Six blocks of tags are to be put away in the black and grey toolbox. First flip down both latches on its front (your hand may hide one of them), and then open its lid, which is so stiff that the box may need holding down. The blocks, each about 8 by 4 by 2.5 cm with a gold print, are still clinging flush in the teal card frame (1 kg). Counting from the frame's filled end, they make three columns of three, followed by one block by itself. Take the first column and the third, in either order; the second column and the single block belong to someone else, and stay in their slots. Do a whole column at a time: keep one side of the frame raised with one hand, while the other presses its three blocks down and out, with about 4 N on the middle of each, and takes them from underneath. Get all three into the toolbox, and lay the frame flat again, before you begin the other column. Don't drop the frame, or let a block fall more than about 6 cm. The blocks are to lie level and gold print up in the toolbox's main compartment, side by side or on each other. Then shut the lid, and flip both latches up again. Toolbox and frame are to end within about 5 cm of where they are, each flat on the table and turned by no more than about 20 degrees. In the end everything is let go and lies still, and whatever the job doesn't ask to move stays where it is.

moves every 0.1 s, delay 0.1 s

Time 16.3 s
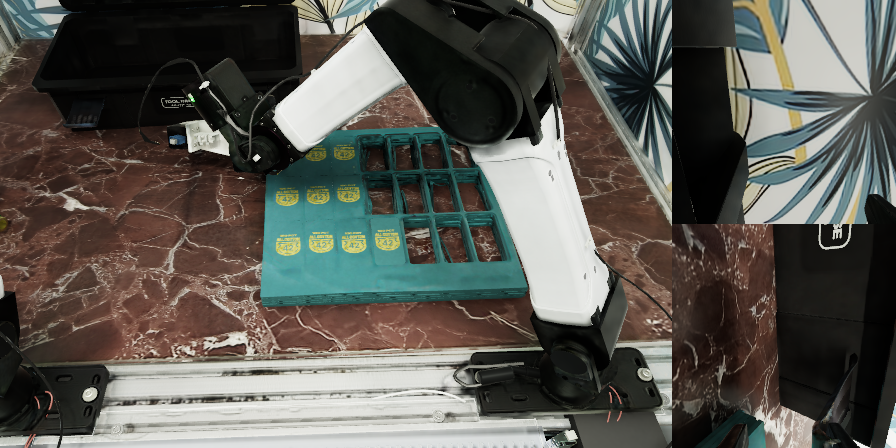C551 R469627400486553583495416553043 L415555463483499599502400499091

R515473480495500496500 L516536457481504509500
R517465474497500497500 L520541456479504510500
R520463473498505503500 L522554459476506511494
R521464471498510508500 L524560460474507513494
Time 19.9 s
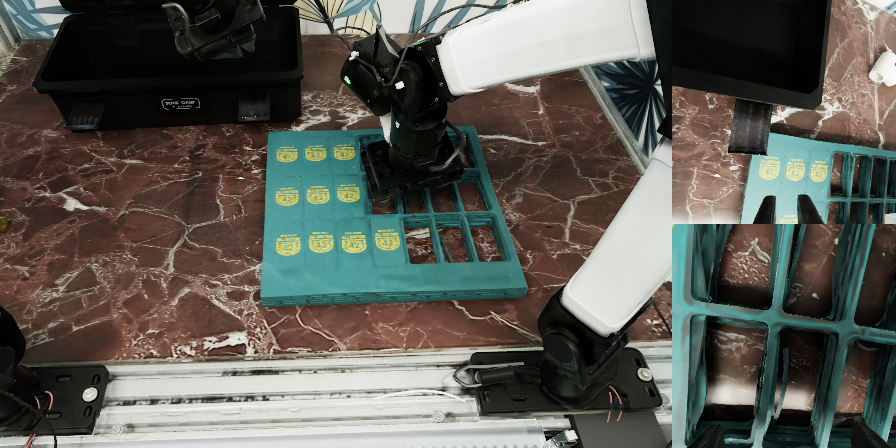C551 R526630368508596528597486521070 L472591395519583553592466520013

R505477512508515515500 L506556461478511519500
R501476514509512513500 L500552466480508518500
R495476516510507510500 L497550468480506517492
R492476518511504508500 L496547469481506517492
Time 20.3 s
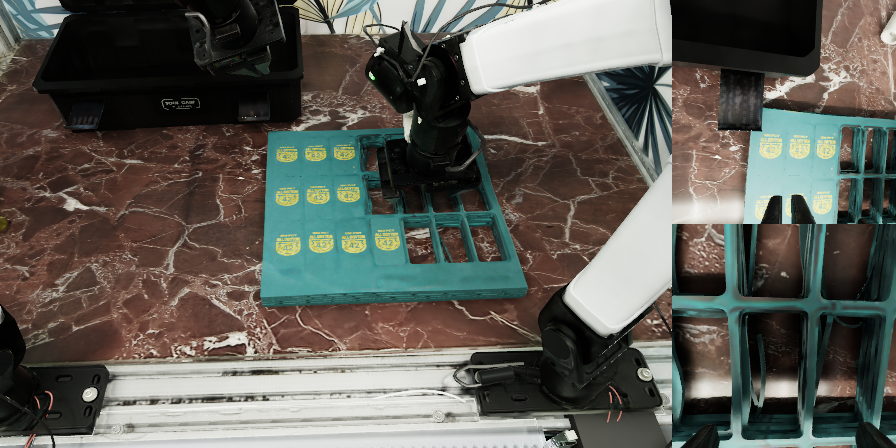C551 R530630366505597523599493510074 L477596390517587545596474513004

R492476519512503507500 L496547469482506516500
R492475520513502507500 L495547469482506516500
R493475520513502506500 L494546470482505516500
R493477519512502506500 L494545472483504516500
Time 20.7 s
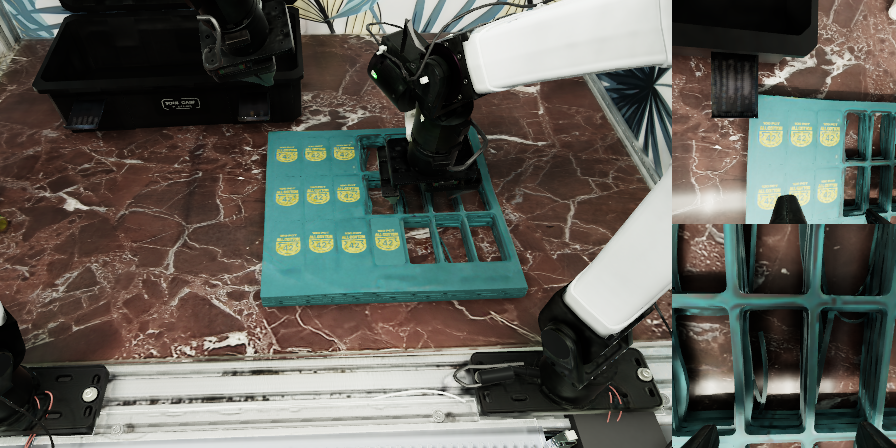C551 R530629366503597524600495508074 L479598388515590541597479510000

R494483517510501504500 L494545471483504515500
R496490513507501502500 L493545470483505516500
R497493510504501501500 L490543473484504515500
R498495507503501500500 L489540476485503514500
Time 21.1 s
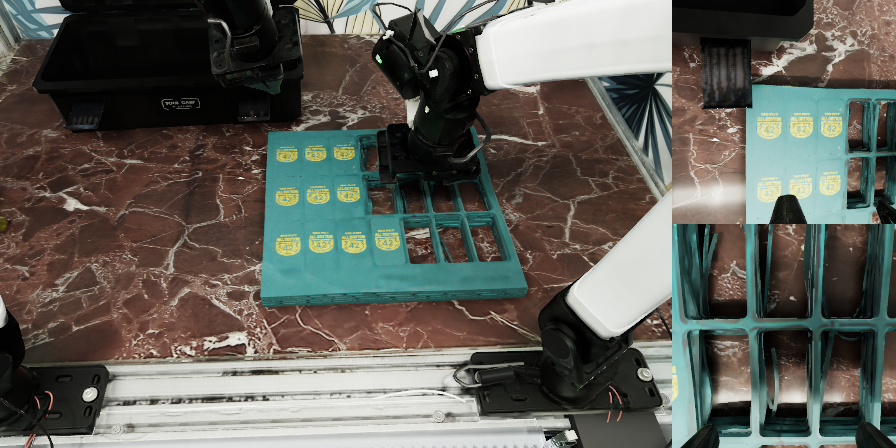C551 R528625369499595530600499507074 L481599386514592538598482507000

R499496504 L487539477485502513500
L487539478486501513500
L488539478486501512500
R500501499 L488540478486501512500
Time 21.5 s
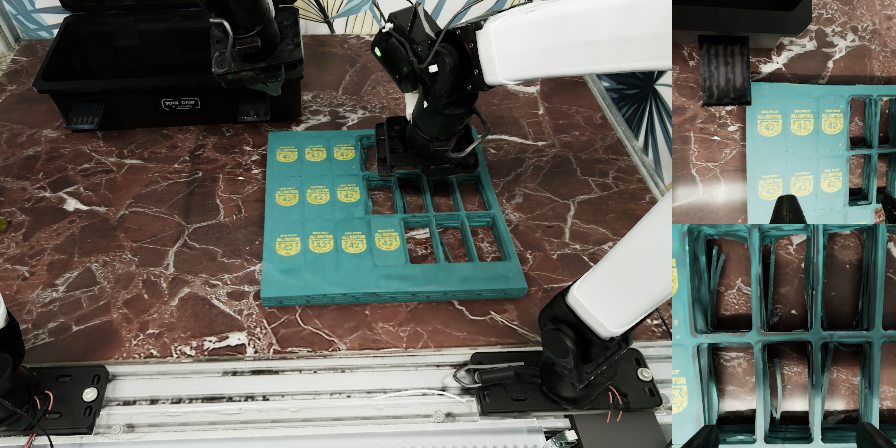C551 R528624371499594533600500506074 L481600385513592537598484506000

R500501498 L488536479487501511500
R500501499 L489527481489501509500
R501501499 L491515486493500506500
R501501499 L495505493497500503500
